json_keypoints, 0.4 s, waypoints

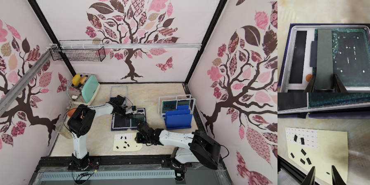R 138 -48 42, 16 51 -84, 9 -86 -51, 27. L 332 -2 36, 4 -65 -76, -100 -4 -2, 29. Camera -127 -62 892, 64 0 -77, -2 -100 -1
{"right": {"points": [119.0, -109.6, 143.0, 136.3, -27.5, 54.0, 140.4, -68.2, 30.0]}, "left": {"points": [327.1, 75.5, 127.5, 307.1, -3.3, 35.9, 356.0, -1.5, 36.7]}}

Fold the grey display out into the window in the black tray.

{"right": {"points": [119.0, -109.6, 143.1, 136.3, -27.4, 54.1, 140.5, -68.2, 30.0]}, "left": {"points": [345.9, 75.2, 131.0, 309.0, -3.7, 45.4, 353.4, -2.1, 36.7]}}
